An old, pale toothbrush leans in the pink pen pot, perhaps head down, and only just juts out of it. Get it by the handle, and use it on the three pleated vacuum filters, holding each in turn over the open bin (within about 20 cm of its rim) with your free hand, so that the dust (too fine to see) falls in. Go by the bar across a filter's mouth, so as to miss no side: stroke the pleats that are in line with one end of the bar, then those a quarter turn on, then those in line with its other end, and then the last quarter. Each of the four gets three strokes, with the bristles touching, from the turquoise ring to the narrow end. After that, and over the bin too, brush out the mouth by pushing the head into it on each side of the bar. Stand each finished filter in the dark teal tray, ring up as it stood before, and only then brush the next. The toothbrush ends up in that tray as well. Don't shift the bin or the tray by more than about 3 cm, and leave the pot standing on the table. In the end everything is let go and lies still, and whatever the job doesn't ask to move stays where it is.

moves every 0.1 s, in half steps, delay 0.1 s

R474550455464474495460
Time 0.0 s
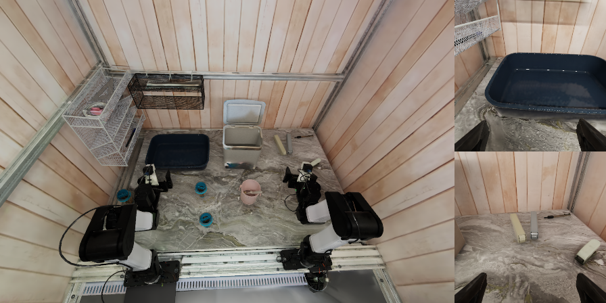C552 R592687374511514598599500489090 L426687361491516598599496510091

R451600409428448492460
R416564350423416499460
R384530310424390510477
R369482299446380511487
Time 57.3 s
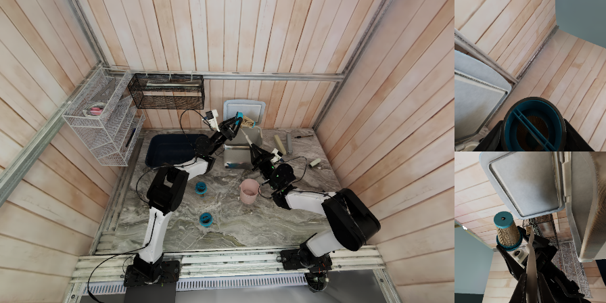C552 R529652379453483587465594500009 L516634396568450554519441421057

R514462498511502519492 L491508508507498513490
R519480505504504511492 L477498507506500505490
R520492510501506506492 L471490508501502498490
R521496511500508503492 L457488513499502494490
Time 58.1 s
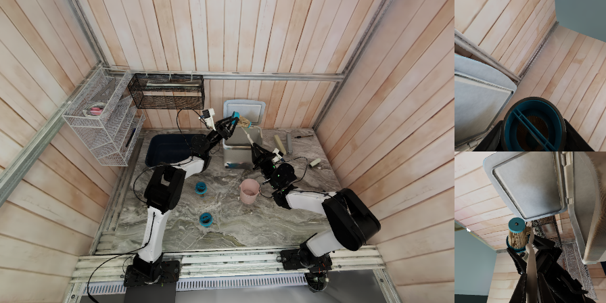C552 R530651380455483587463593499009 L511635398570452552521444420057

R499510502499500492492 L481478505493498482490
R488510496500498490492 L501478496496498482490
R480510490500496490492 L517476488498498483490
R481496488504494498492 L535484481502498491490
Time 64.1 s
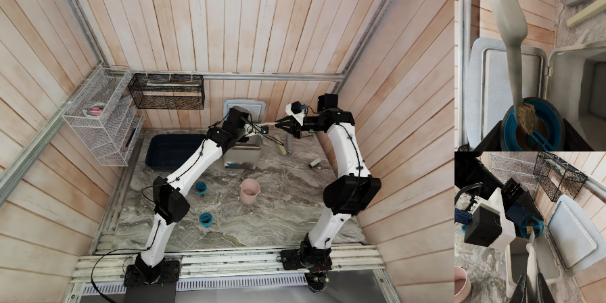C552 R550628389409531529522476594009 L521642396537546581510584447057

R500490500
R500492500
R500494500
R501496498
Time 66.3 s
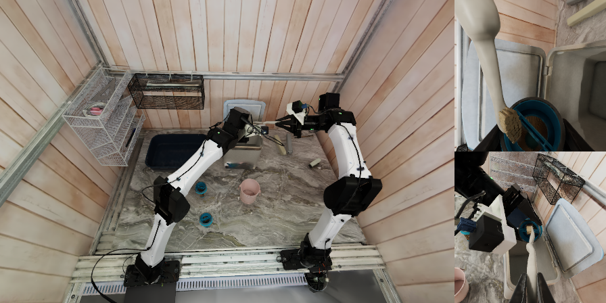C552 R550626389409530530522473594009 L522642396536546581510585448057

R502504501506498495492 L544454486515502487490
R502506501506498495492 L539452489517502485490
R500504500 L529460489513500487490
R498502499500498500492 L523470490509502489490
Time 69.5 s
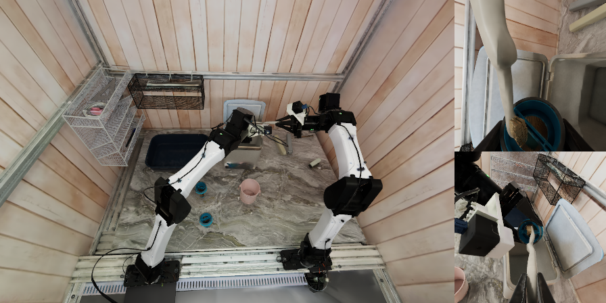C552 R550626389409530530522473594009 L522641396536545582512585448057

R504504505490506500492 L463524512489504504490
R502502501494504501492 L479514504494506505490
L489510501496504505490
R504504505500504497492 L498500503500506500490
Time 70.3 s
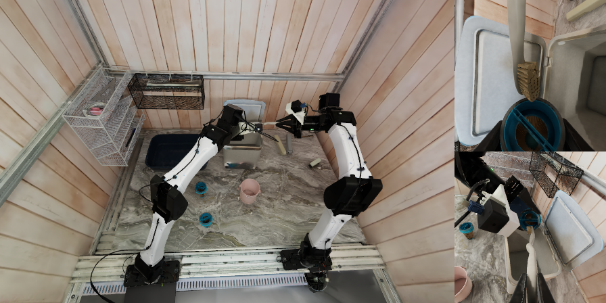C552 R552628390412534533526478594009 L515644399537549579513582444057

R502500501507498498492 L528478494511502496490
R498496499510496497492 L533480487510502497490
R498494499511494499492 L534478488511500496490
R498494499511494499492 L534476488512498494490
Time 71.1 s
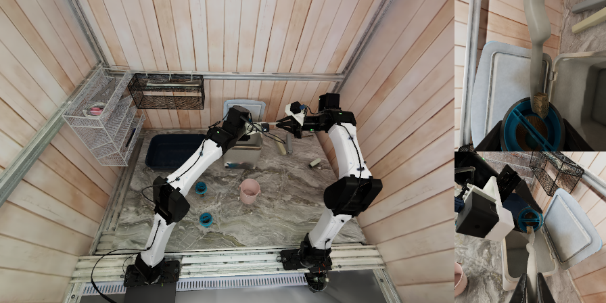C552 R552629390412535534525473593009 L522640397540542582515585449057

R497492498513494500492 L523474493512498494490
R497492498513494500492 L529474489512498494490
R495492496512492501492 L530474488512498494490
R496492495509494502492 L524480488509500495490
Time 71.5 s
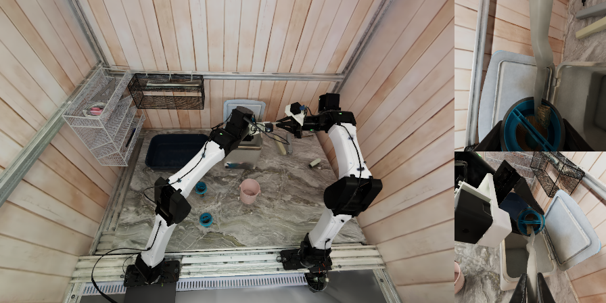C552 R552629390412534533523470592009 L525638396539539583516586452057

R497492498507496500492 L523482490508502493490
R498496499503498500492 L506496499501504496490
R502498501498502499492 L485508509496504499490
L492504507497504498490
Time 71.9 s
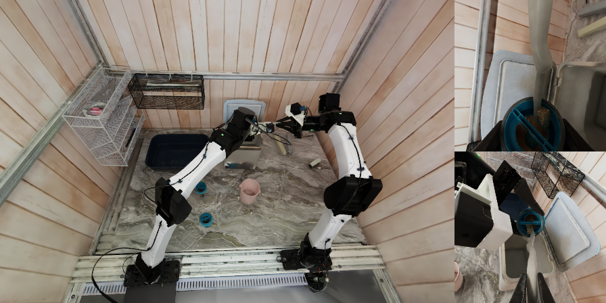C552 R552629390412534533522469592009 L526637396538538584517587453057

R500496500502500501492 L502498501500504497490
R500494500 L503498500
R498494499 L503496500
R497496500 L503496500
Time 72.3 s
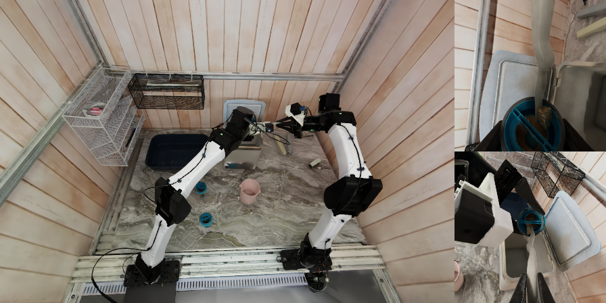C552 R552629390412534533523469592009 L525638396539539583517586452057

R498496499 L503496500
R500496500 L503496500
R500496500 L503496500
R498496499 L503498500
R498496499
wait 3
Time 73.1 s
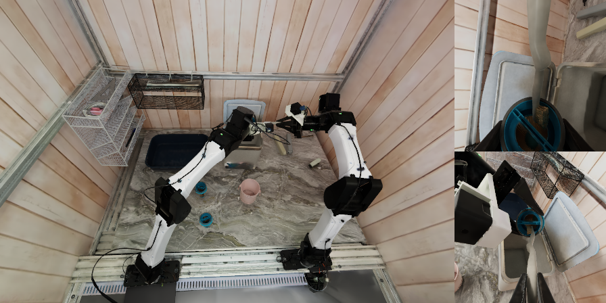C552 R552629391412534533523468592009 L525638396539539583517586452057

hold
hold
hold
hold
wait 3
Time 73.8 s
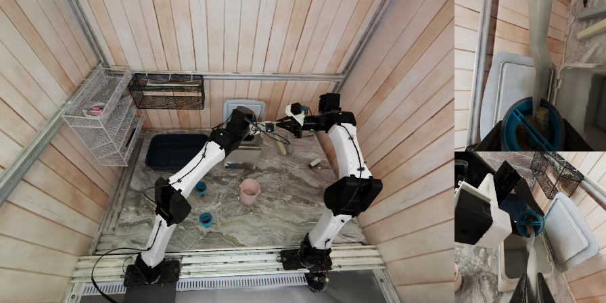C552 R552628390412533533523468592009 L526637396540538583517586453057

hold
hold
R502502501494502501492 L481516505494502505490
R502502501489506501492 L464530510487506507490
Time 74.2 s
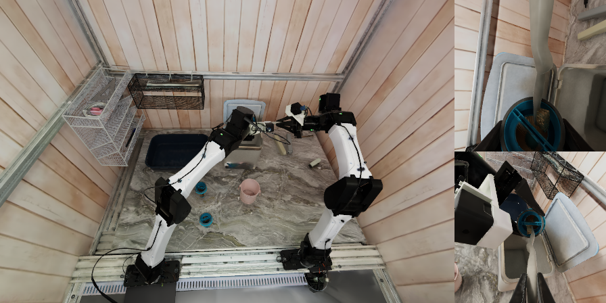C552 R552628390412533533523468592009 L526637396540538583517586453057

R503504502488508503492 L451536515484506511490
R502504504486508502492 L441542518483504512490
R504504505490506500492 L449536511485502513490
R504500505496506499492 L459530504487504513490
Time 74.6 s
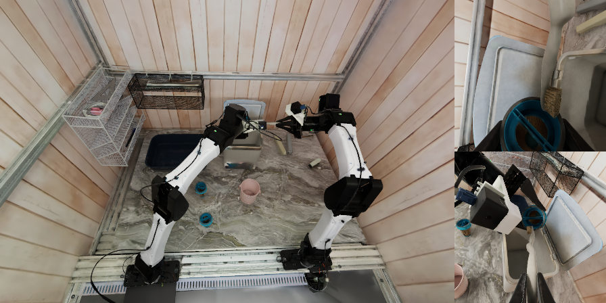C552 R552629390412534533525474593009 L519640400540542581517584449057

R504496511501504498492 L474520501491502508490
R505492516510504497492 L483510499494502505490
R522476514543514490492 L464492500494490485490
R537462511578524484492 L443476502494482465490
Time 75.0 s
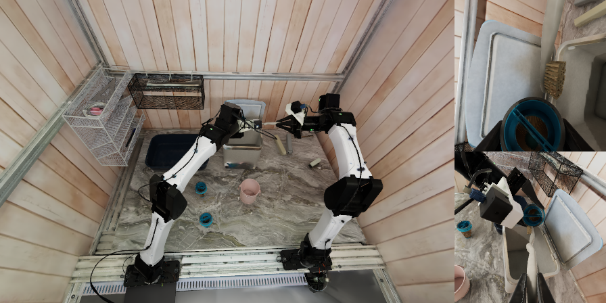C552 R552629390412533533526476593009 L516641401540544580516583447057

R555450471611536477492 L397474509487464437490
R564424446639544473492 L367466519487452415490
R564434420641548474492 L346484533484444402490
R562446409635548478492 L344506542484440397490
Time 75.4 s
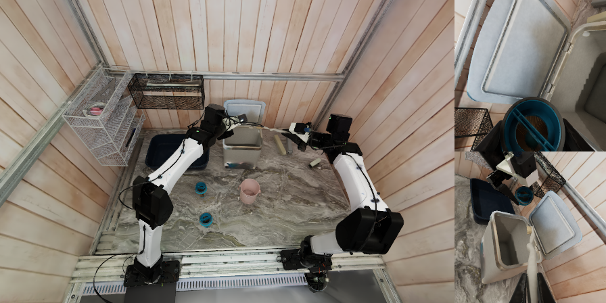C552 R558630379421522557534439571009 L499642401536541584547570446057

R553484425602542485492 L361560562480442399490
R545504444571534489492 L376606576477444402490
R527502485534520496492 L398626580483450411490
R514514508504510501492 L410638585488454417490
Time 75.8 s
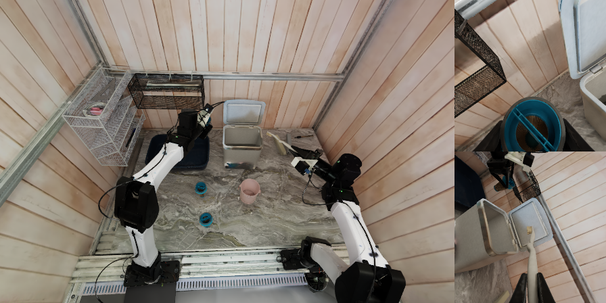C552 R563634362431499572537413534009 L475649409525534591588532464057

R510504520499508502492 L429656576489464436490
R510504520497508500492 L437662565491470450490
R511500519499508502492 L460660542494482472490
R511500519499508502492 L478658526494490488490
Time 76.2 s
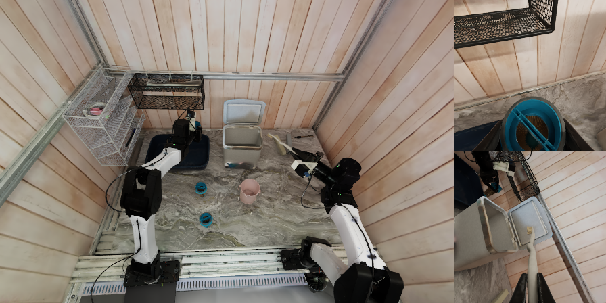C552 R564635361431498573537413533009 L463671419516532593598501482057

R511498519500508500492 L495632509491498498490
R512498517500508500492 L507610500488502506490
R511496516502508501492 L506580499491502505490
R510490510503506500492 L504568501494500505490
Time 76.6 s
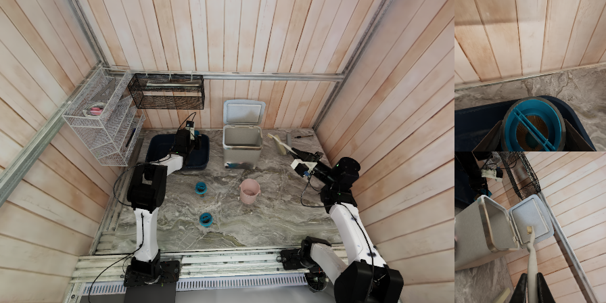C552 R564636363432499573538414534009 L461687420515535592599498485057

R505488506506504499492 L500574500494500505490
R503488502 L498586499490500507490
R502488501 L498594496488500506490
R502492501 L498592496488500506490
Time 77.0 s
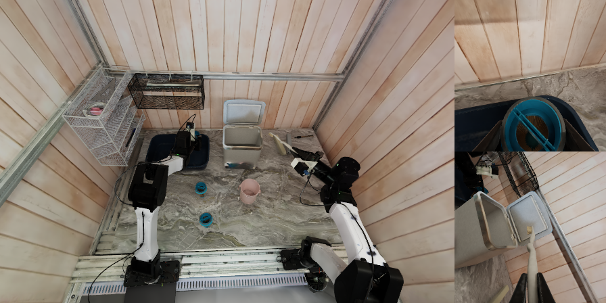C552 R565636364434499575539414533009 L461688420515533593599497485057

R500494500 L498572499488500506490
L499550502491500505490
L499542502491500505490
L499540502491500505490
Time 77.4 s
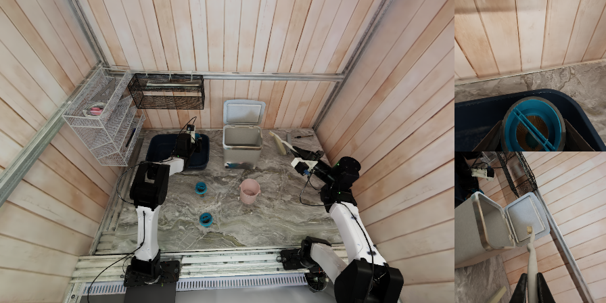C552 R565635364434498575538413531009 L461692420515534593599498485057

L499542502491500505490
L499542502491500505490
L499540502491500505490
L499540502491500505490
L499540502491500505490
L500536500492500504490
L498524499495500504490
L500506500
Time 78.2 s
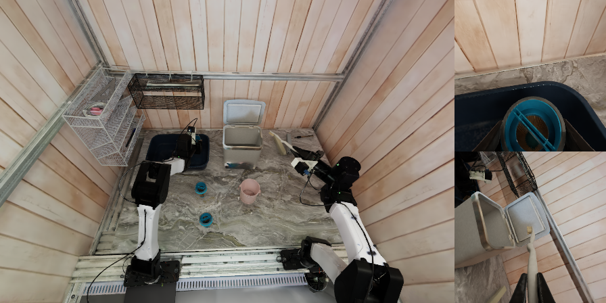C552 R565635364434498575538413531009 L461697420515537592599498485057

L500504500
L500504500
L500504500
L501504498
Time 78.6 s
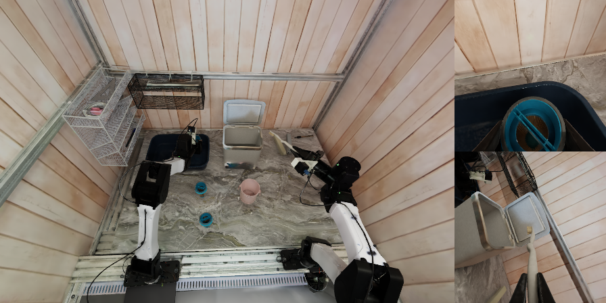C552 R565635364434498575538413531009 L461697420515537591599499484057

L501504498
L501504498
L501504498
L501504498
hold
hold
hold
L501504498
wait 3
L500504500500500500520
L500504500499500502520
L501504498500500500518
L498496499
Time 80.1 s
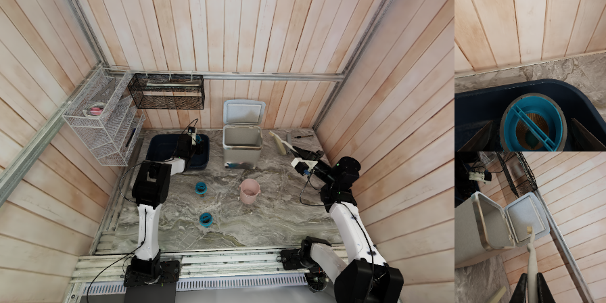C552 R565635364434498575538413531009 L461698420515539591599499484075

L497486500
L497486500
L494462478
L490438454
L493426407492518507500
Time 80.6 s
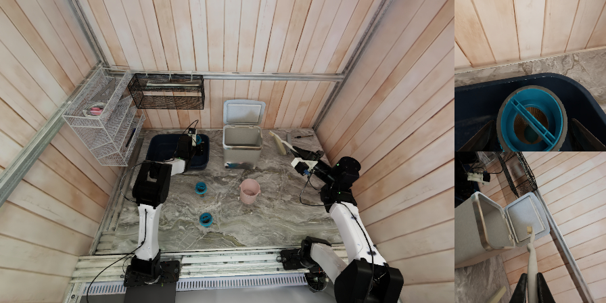C552 R565635364434498575538413531009 L462700419515540590599499484075

L503404378487536513500
L523408339485568516500
L538434310481592518500
L537462294484600511508
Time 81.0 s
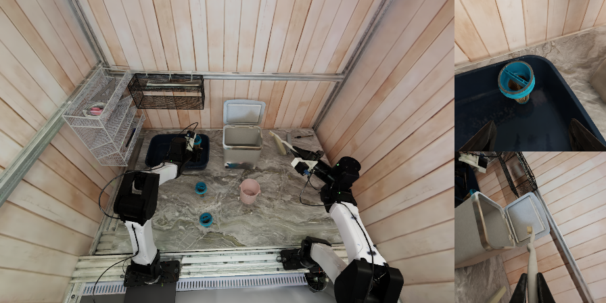C552 R565635364434498575538413531009 L462688398528548583594503466075

L540472291487600500508
L540472291496598489505
L538464292505594481500
L533476306517588475500
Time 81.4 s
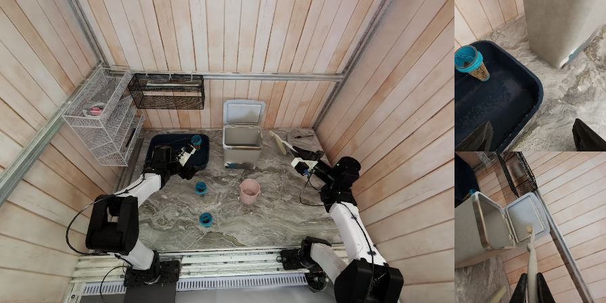C552 R565635364434498575538413531009 L463683369560553561570503429083

L528490319522582471500
L517522372518562473500
L509544419513540477500
L506530459504520485500
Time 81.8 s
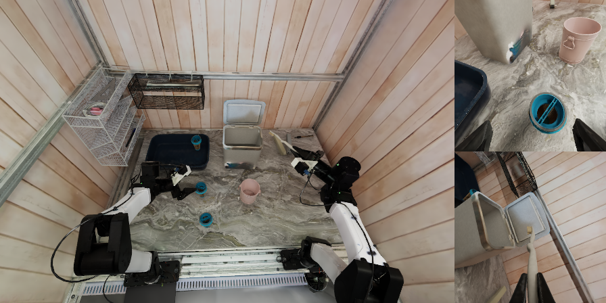C552 R565635364434498575538413531009 L464686347581543540543503410084

L503514482498506493500
L502488494
L504484495
L504484495
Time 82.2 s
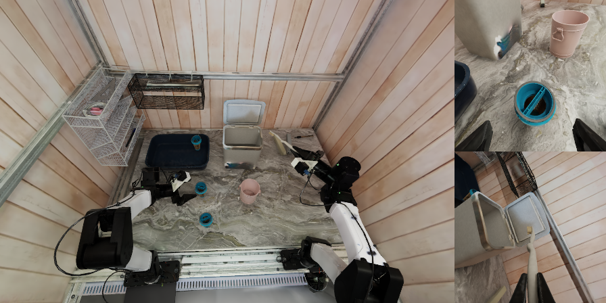C552 R565635364434498575538413531009 L464691344583541536540501408084

L501484496
L501484496
L502484494
L502486494
L502488494
L502492494
L501498496
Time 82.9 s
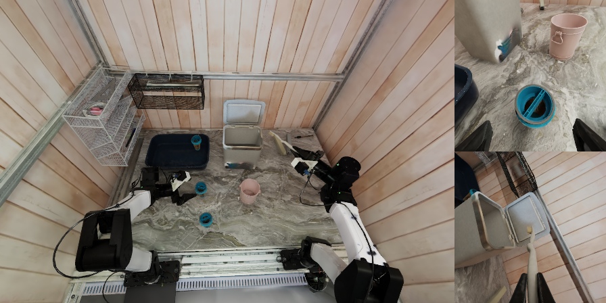C552 R565635364434498575538413531009 L464689344584540537539502408084

hold
hold
hold
hold
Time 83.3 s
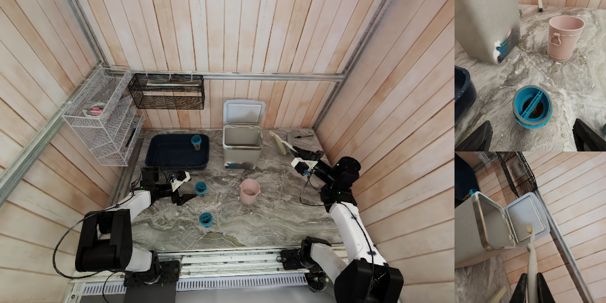C552 R565635364434498575538413531009 L464689343585539536539501408084

L515512514501498498500
L529522525504496498500
L539536528
L542546524
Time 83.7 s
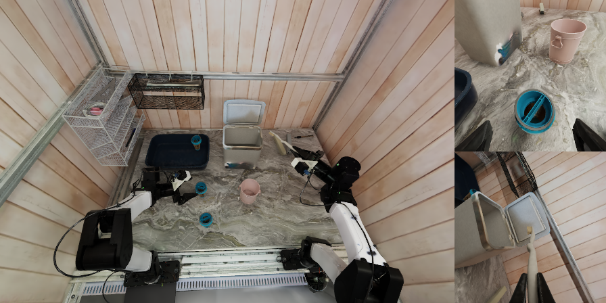C552 R565635364434498575538413531009 L466690344585538536539500408084

L535548524500496503500
L531544522502496504500
L518530516
L507518508502498504500
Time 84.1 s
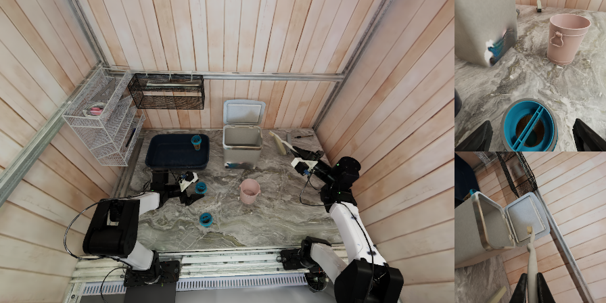C552 R565635364434498575538413531009 L473696346586537534538498407084

L498510509
L498510506
L501510506
L501510506
L501510506
L501510506
L501510506
L498510506
